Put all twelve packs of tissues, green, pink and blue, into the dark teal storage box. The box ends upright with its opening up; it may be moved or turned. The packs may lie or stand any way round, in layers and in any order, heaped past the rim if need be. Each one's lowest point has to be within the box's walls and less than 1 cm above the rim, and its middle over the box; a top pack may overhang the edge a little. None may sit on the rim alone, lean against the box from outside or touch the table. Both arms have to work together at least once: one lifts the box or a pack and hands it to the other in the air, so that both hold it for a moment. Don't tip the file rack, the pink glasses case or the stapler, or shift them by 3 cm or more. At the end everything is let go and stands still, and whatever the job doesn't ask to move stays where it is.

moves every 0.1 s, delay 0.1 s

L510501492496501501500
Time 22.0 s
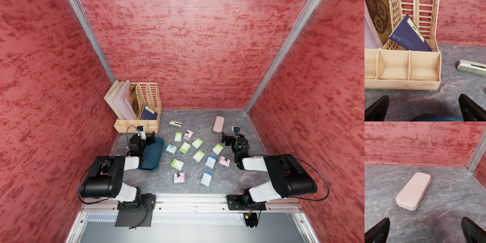C551 R587671363506529595600494495090 L441673363503530595600493499090

L519501483493503502500
L528501475488505504500
L529503471483505505500
L528511469478505507500
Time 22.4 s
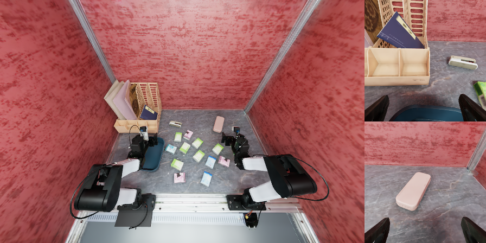C551 R587671363506529595600494495090 L448671358508535593600494493090

L526516469474505508500
L525516469474505509500
L524516468474504509500
L524516466474504509500
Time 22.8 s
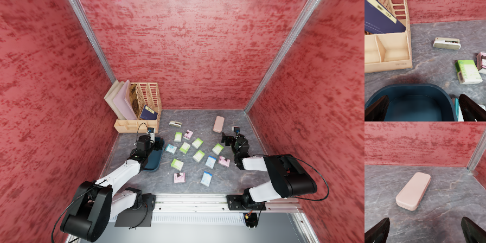C551 R587671363506529595600494495090 L460672349514553583599498484090

L523514466474504509500
L522511466475503509500
L521510466476503509500
L522512465475503510500
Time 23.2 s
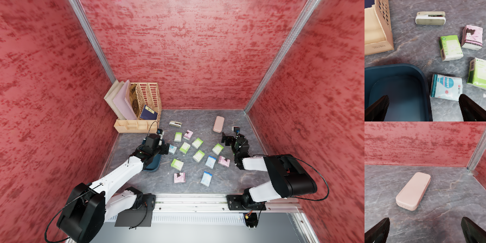C551 R587671363506529595600494495090 L470674340517572568597501475090

L521514464475503510500
L521512465475504510500
L520510465476504510500
L521509465477504510500
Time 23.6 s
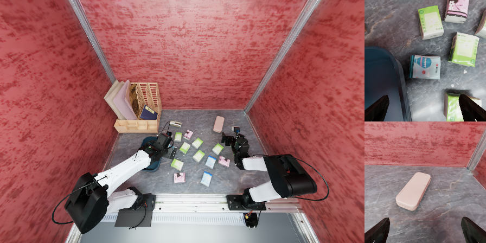C551 R587671363506529595600494495090 L480677330515587548594502467090

L521509466478504508500
L513507472482502506500
L509507476485501505500
L508505479487501505500
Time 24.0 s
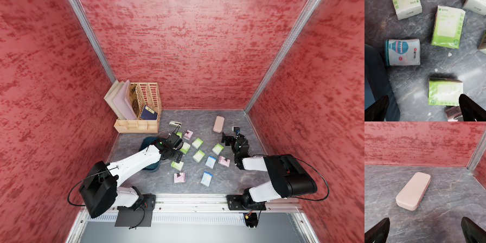C551 R587671363506529595600494495090 L488679322511595530592502461090

L511505481488501504500
L510504484490501504500
L506502487492500503500
L504503490494500502500
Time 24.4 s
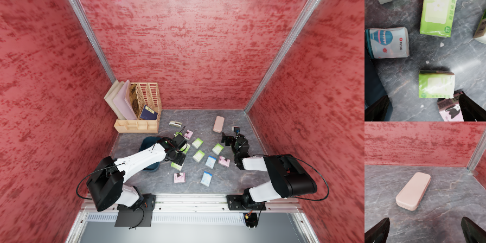C551 R587671363506529595600494495090 L491681317508597521591501458090

L503504492495500502500
L504505493496500502500
L504506493496500502500
L504506493496500502500
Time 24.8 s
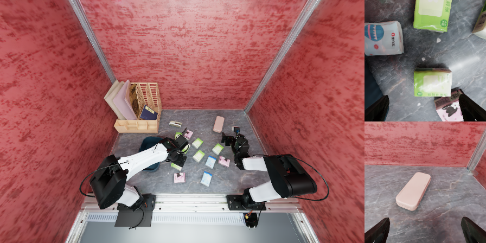C551 R587671363506529595600494495090 L492683315507598518591501458090

L503504495497499501500
L502502496
L501500497
L501500498
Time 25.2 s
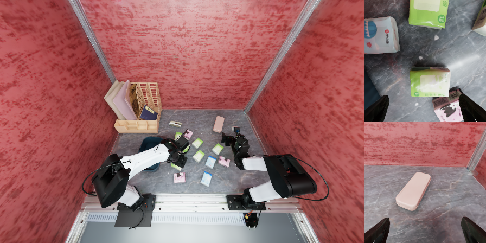C551 R587671363506529595600494495090 L493684314507598516591501458090

L501500498
L501500498
hold
hold
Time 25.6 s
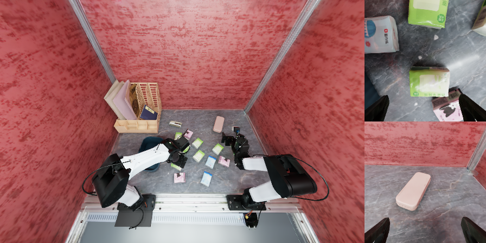C551 R587671363506529595600494495090 L493684314507599516591500458090

hold
hold
hold
hold
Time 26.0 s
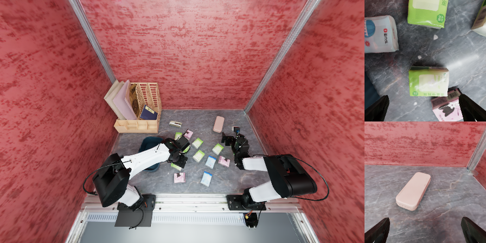C551 R587671363506529595600494495090 L493684314506599515591500458090

hold
hold
hold
L506501502500502500500
L512502504500503500500
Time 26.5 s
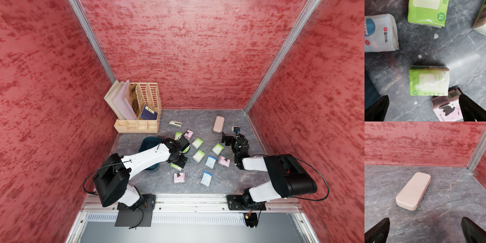C551 R587671363506529595600494495090 L493684314506599515591501458090

L511512504500503500500
L507521503
L502528503
L500533503
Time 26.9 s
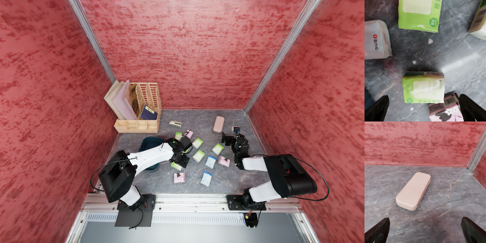C551 R587671363506529595600494495090 L496687315506599514590501457090

L500532502
L501527504
L502517504502501498495
L501511504501501498495
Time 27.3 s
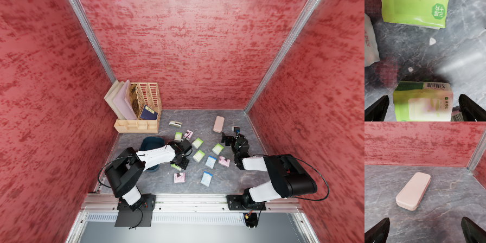C551 R587671363506529595600494495090 L496696315505599513590501457089

L500506502501501499494
L498506500500501500494
L497506499500501501494
L496505499500501501494
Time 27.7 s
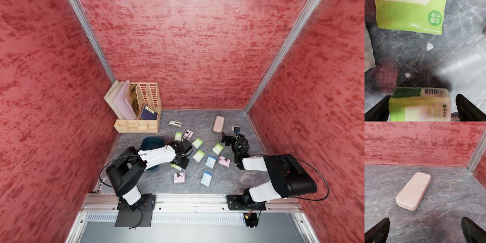C551 R587671363506529595600494495090 L497697316507599514590500457081

L496505499500501501494
L497503499500501501494
L498502500500500500494
L499500501500500500494
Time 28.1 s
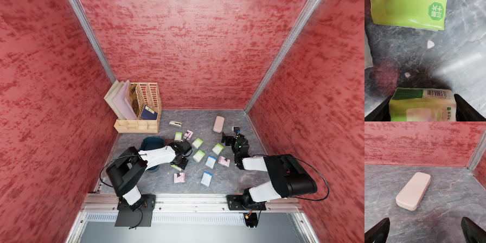C551 R587671363506529595600494495090 L497698315506599514590501455073

L499486500500500500494
L498470501500500500494
L495453503500506500494
L494438507501513499494
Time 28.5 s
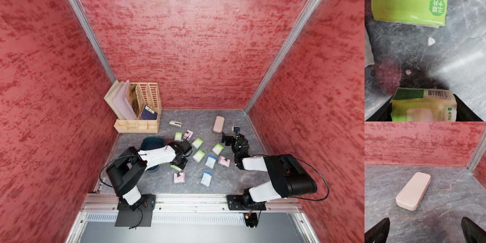C551 R587671363506529595600494495090 L496696315505599513589501455065

L487438509501520498494
L479446507500525500495
L470460505498528501495
L467467507498529502507
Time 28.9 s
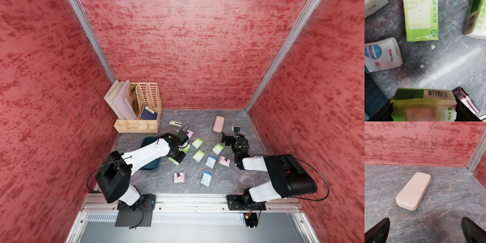C551 R587671363506529595600494495090 L492680320509599514581501441064

L466473510499531500500
L466476512500532499500
L467481513500533498500
L468484514501533497500
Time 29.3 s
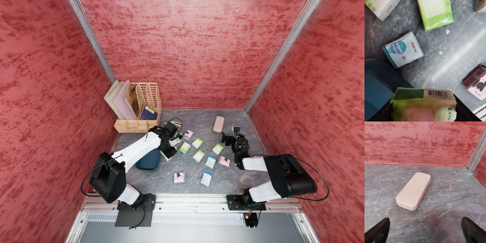C551 R587671363506529595600494495090 L479675325509599509564501423064

L469488515501533497500
L469492515501534497500
L470495516500534497500
L470498516500534497500
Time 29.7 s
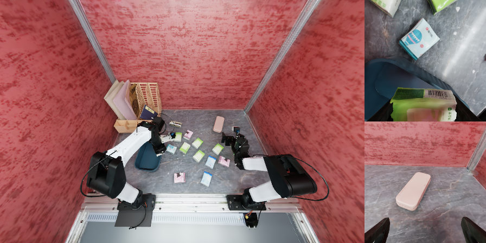C551 R587671363506529595600494495090 L465674331512599506541500409064

L470498517500533497500
L473497515500532497500
L483495510500525497500
L487495507500522497500
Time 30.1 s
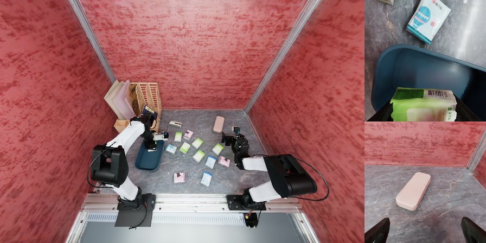C551 R587671363506529595600494495090 L453676338513599502516500401064

L490494505499518496500
L489495506499516496500
L490495505499513496500
L495495501499510497500
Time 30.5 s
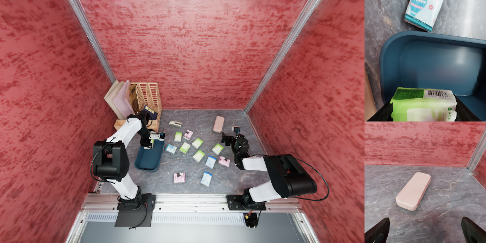C551 R587671363506529595600494495090 L447676341513599500499500400064

L498494500499507497500
L499493501499505497500
L497494502499504497500
L496494502499503497500
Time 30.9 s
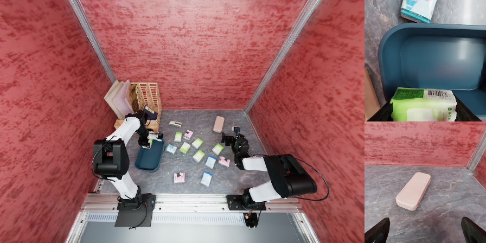C551 R587671363506529595600494495090 L444676342513599499491500400064

L495495501498502497500
L497494501498502497500
L500494500499501497500
L503494498499501497500
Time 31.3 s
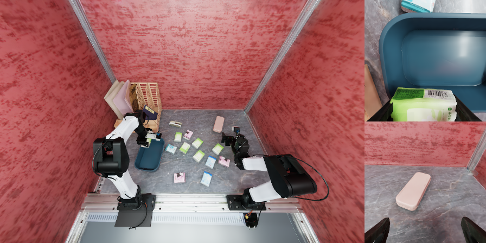C551 R587671363506529595600494495090 L442677344513599498489500401064

L504493497499500497500
L504493497499500497500
L504493497499500497500
L504494498499500497500
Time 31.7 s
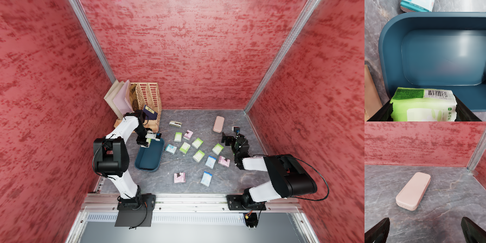C551 R587671363506529595600494495090 L442677343514599498488499401064

L503495499
L502497499
L501498499
hold
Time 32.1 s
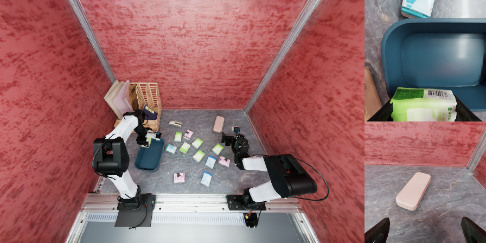C551 R587671363506529595600494495090 L443675343516599497488499401064

hold
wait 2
L501509496
L502518491
L502530491
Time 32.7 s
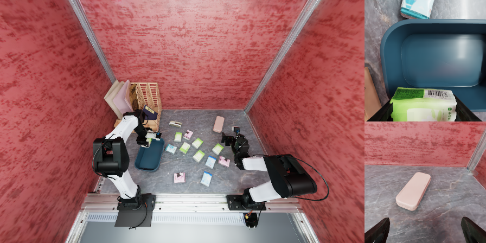C551 R587671363506529595600494495090 L443676342516599496488498401064

L502535495
L502534503504500500500
L502535506504500500500
L501534506503500500500
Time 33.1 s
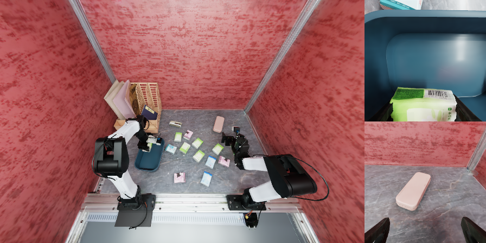C551 R587671363506529595600494495090 L443686339516599495488497401064

L502534505
L501528503
L501523502
L502516501
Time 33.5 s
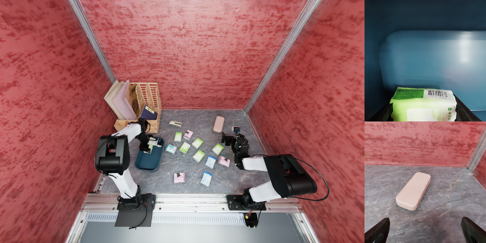C551 R587671363506529595600494495090 L443693340516599497488499401064

L502513499
L502511497499500500514
L502511496499500500514
L502511495498500500509
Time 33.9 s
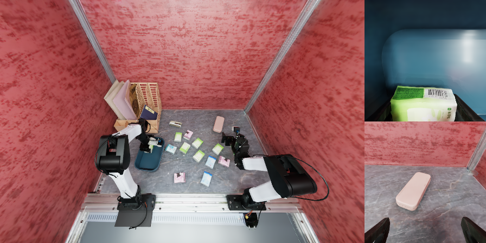C551 R587671363506529595600494495090 L443695342516599499488501401072

L502510494
L502508496
L501505498
L500488499
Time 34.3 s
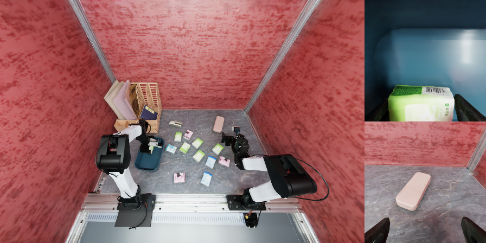C551 R587671363506529595600494495090 L443697341516599498488500401077

L500473499
L503453499
L506437502
L516434501502501500512
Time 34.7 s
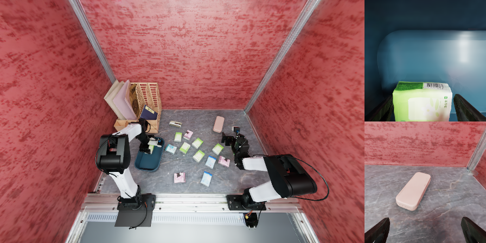C551 R587671363506529595600494495090 L443692341516599496488498401077

L525441497500502500512
L533458492497505499507
L536470491496506499500
L538481493497507499500
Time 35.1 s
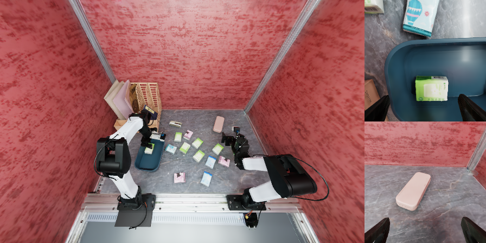C551 R587671363506529595600494495090 L451676343517599498483501401088

L540489495497508498500
L540497498497508498500
L540501500498508498500
L539503502499507498500
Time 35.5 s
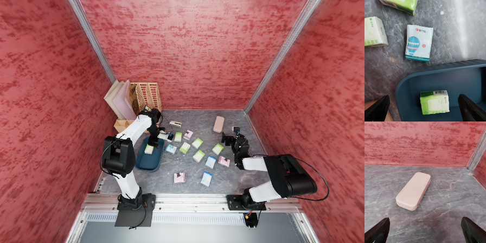C551 R587671363506529595600494495090 L464675342518598494473499404088

L540503503500508498500
L540504506501508498500
L541504508501508497500
L542505508501508497500
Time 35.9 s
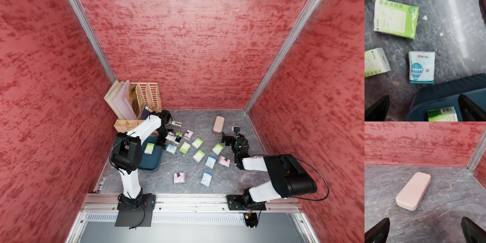C551 R587671363506529595600494495090 L476678342518598489463496407088

L542505508501508497500
L542505507501508497500
L539504506501508497500
L529501505502506497500
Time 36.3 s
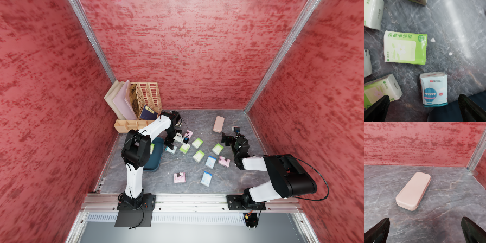C551 R587671363506529595600494495090 L489682343518597486453496412088

L524500505502504497500
L521499505501504498500
L521499506502504498500
L520499504501503498500
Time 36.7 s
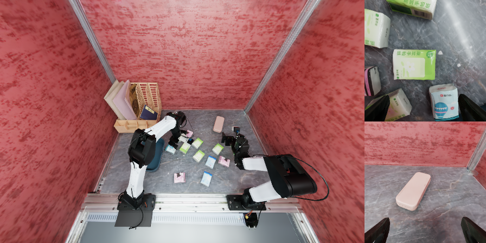C551 R587671363506529595600494495090 L496684344519597486449498414088

L513498501
L512497502501502499500
L511497502
L512498502
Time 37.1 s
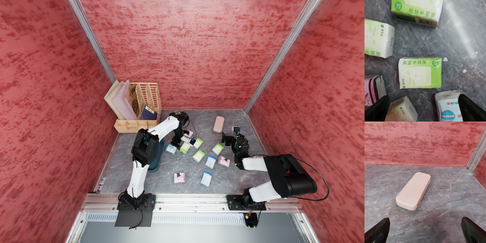C551 R587671363506529595600494495090 L500685345520597486446498416088

L512498502
L512498502500501499500
L509497502
L506497501
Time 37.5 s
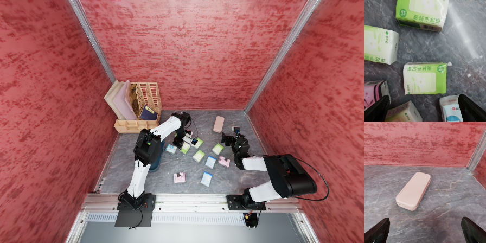C551 R587671363506529595600494495090 L503686345520597486445499416088

L503496500
L503495500
L503495500
L503495500
L503496500
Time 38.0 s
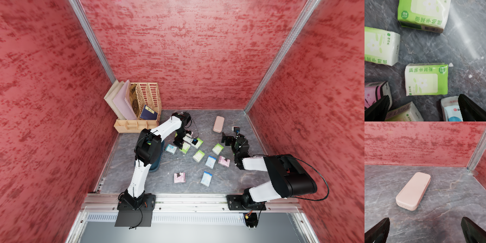C551 R587671363506529595600494495090 L504685345520597486445499416088

L502498499
hold
hold
hold
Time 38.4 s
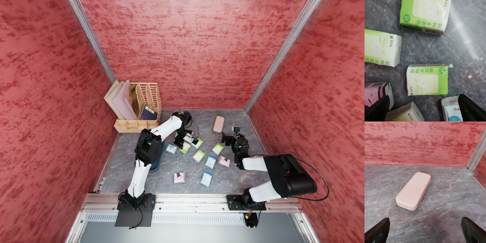C551 R587671363506529595600494495090 L504684345520597486445499416088

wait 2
L501511497500498500500
L502522493500497500500
L502532492
L504532495
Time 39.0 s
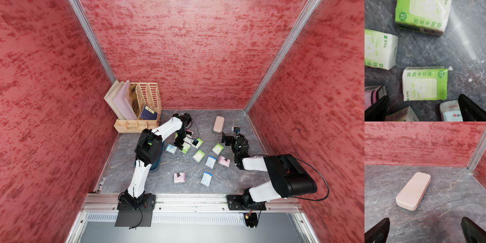C551 R587671363506529595600494495090 L504689343519597484446496416088

L506524502504498498500
L506521505504499498500
L504517504503499499495
L502512503502500499495
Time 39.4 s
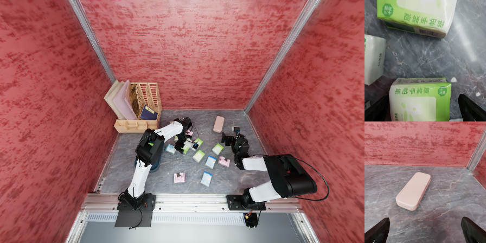C551 R587671363506529595600494495090 L505696342520597485447497415088

L500508501501500499494
L499506500501500500494
L499505499500500500494
L498505499500500500494
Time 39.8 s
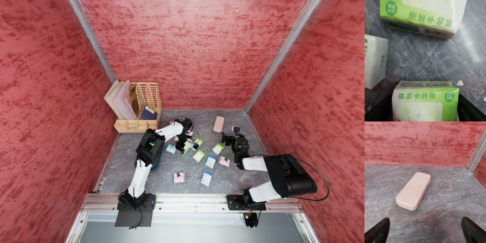C551 R587671363506529595600494495090 L506697343521597486448499415080

L498505498500500500494
L498505498500500500494
L499502500500500500494
L500499501501500500494
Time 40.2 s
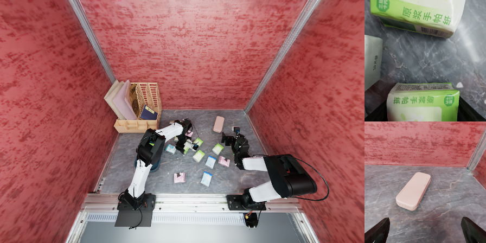C551 R587671363506529595600494495090 L505699342521597486448498415071

L500485501501500500494
L499471501501500500494
L493454501501497500494
L487439502501494500494
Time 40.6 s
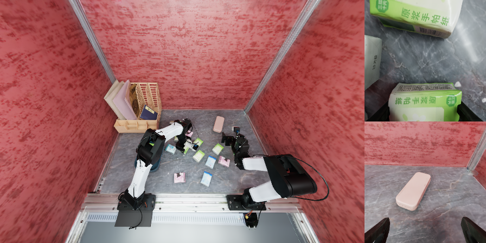C551 R587671363506529595600494495090 L505697342520597485448497415065

L477438500502491499494
L470441499502489499494
L462454498501488500495
L458468495500488501495
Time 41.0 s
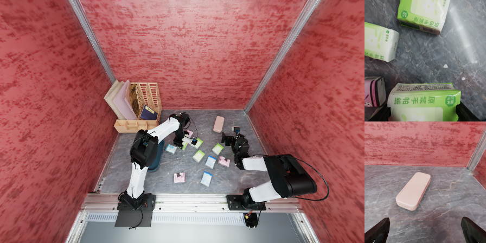C551 R587671363506529595600494495090 L501682343522597489454500411062

L456480492498489501507
L456484493499490501500
L457485495501490500500
L458485496502490500500
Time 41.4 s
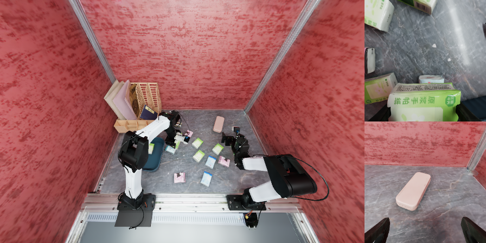C551 R587671363506529595600494495090 L487678341522597489465497406062

L458487497503491499500
L459489500504491499500
L459491500504491499500
L463491500504493499500
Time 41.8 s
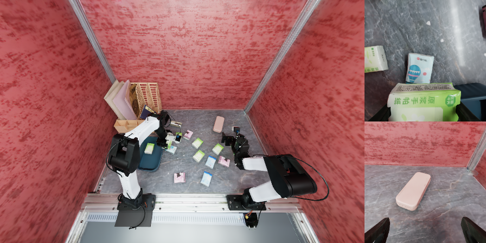C551 R587671363506529595600494495090 L474678340523597490477495403062

L473491501504496499500
L478491501504497499500
L481491500504498499500
L481491499504498499500
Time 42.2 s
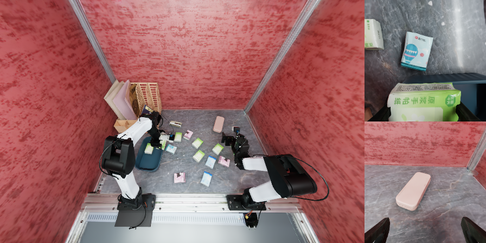C551 R587671363506529595600494495090 L465678339524597492485496401062

L483491500504498499500
L488490500504499499500
L491491500504500499500
L491491500504500499500
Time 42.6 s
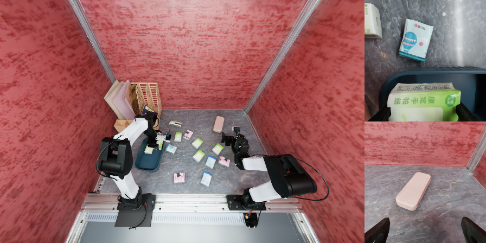C551 R587671363506529595600494495090 L460678339524597493488496401062

L490491500504500500500
L489491500503500500500
L489491500503501500500
L491491499503501500500
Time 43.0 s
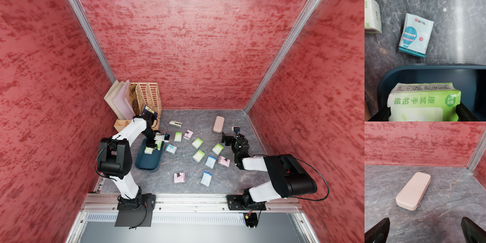C551 R587671363506529595600494495090 L458678339524597494489496401062

L494491499503501500500
L496491498503501500500
L497491498
L497491498
